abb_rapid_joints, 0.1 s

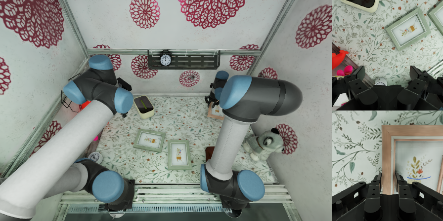R joints -192 -66 106 -130 -90 4, 590 -301 67, 0 0 -100, -29 -96 0, 24. L joints -205 -116 116 -89 -89 18, 331 303 313, 0 2 -100, -68 -73 -2, 85. Camera -129 59 876, 64 -1 -77, -1 -100 0
T_ROB_R: MoveAbsJ [-192.5,-66.0,105.8,-130.0,-90.0,4.0], vmax, fine, tool0;
T_ROB_R: g_MoveTo 23.6;
T_ROB_L: MoveAbsJ [-205.1,-116.3,115.7,-88.8,-88.8,18.0], vmax, fine, tool0;
T_ROB_L: g_MoveTo 84.9;

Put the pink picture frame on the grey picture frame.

T_ROB_R: MoveAbsJ [-189.2,-67.6,107.7,-130.2,-90.0,6.2], vmax, fine, tool0;
T_ROB_R: g_MoveTo 0.0;
